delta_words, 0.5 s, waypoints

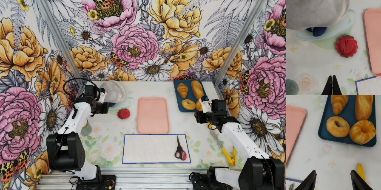R 346 746 472, -11 75 66, 99 0 17, 59. L -236 735 503, 21 87 44, 98 -16 -14, 2. Camera 886, -1 76 65, 100 1 0

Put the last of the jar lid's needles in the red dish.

R right 0 open 1 L right 79 down 68 away 54 tipnear 23 cw 18 tipleft 16 close 2
